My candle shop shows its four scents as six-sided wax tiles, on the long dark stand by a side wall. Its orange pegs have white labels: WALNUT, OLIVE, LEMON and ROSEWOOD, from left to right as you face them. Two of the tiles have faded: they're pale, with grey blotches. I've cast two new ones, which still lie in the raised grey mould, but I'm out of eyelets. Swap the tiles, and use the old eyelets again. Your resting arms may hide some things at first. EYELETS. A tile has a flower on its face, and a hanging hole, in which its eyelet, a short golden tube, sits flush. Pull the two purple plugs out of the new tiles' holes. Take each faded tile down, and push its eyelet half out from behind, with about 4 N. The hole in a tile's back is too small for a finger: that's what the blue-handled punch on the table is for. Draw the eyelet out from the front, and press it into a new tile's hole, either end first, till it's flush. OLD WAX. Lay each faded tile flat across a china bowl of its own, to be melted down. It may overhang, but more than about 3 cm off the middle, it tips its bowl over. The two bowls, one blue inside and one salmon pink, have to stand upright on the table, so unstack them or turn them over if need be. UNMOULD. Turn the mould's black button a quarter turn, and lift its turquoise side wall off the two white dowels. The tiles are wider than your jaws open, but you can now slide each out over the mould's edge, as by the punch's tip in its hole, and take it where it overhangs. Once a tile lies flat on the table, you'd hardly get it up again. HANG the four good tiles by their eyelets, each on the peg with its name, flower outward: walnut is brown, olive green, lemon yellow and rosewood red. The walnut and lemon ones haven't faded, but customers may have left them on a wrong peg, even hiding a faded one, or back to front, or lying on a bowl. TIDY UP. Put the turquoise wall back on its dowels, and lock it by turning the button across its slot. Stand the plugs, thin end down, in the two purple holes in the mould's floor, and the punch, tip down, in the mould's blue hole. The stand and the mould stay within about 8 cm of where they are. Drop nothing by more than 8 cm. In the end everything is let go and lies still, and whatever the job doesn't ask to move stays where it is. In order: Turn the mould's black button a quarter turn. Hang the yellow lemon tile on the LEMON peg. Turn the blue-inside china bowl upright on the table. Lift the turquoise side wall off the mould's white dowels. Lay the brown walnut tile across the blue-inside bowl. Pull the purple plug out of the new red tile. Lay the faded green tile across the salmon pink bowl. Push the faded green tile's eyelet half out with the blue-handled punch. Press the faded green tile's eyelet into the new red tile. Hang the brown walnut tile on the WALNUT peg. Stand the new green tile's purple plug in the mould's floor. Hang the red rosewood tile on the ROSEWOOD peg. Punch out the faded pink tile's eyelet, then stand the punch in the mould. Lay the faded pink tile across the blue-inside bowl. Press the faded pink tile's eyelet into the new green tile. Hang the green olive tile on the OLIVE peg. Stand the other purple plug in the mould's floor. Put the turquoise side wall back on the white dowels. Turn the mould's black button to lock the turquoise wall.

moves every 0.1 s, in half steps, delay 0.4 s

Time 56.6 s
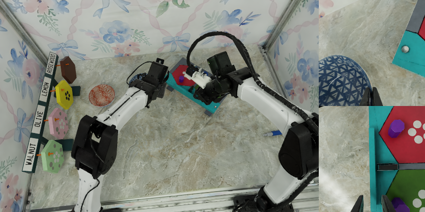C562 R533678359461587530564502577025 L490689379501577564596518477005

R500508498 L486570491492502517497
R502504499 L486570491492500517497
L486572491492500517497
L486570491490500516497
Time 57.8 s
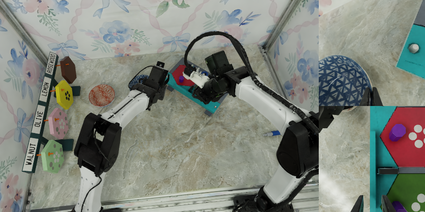C562 R532678359462587531563500578025 L489694381499575566595520478005

L494516492493500503497
L496516491494500501497
L496516491494500501497
L498516491494500501497
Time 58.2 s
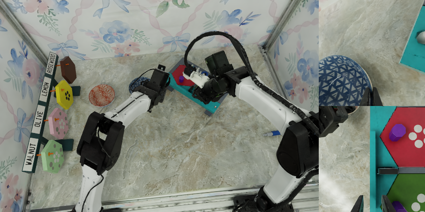C562 R532678359462587531563500578025 L488699380496576565594525477005

L498514491494500501497
L498514491494500501497
L498514491
L498514491
L498514491
L500514492
L500514492
L500512492
L499510494
L499510494
L499510496
L499510496
R495510505 L499510496496500499527
R489522510 L501508494496500499527
R487528513 L500504498498500500519
R482536514 L505474513509500496500
R483536512 L509456523516500493500
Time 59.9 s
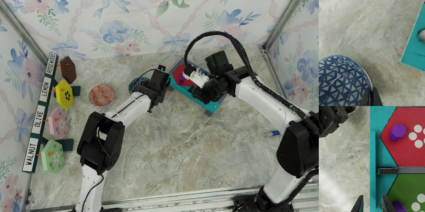C562 R532678359462587531563500578025 L488699380495576564594526476008

R481536512 L509456523516500493500
R486528509 L508440520513500495500
R491524504 L507424516512500494500
R494518501 L503408513511500496500
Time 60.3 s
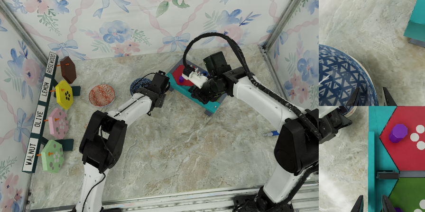C562 R531681361462587531562500578025 L487706376493581558593526474030

R496516499 L501392513511498496500
R497518497 L473394512510496492507
R497518497 L444404510511494490507
R497518495 L417418505509494488500
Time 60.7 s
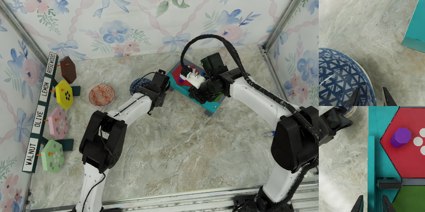C562 R530683362461587531562500578025 L488704377494580559593526474030

R499518494 L427442504506494491500
R501514494 L431450505506496491500
R503508497 L439452506506500491500
L428450502507500489500
